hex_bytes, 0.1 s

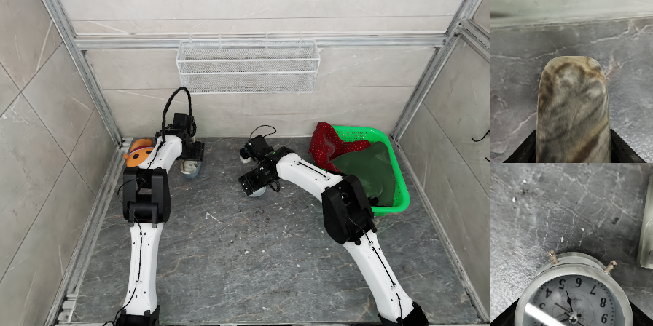R 31 824 606, -23 91 33, 83 0 56, 86. L -207 806 728, 3 87 50, 100 1 -7, 62. Camera 860, 0 76 65, 100 1 0

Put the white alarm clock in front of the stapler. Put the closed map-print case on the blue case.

80080080080080080083A800800800800800800C44
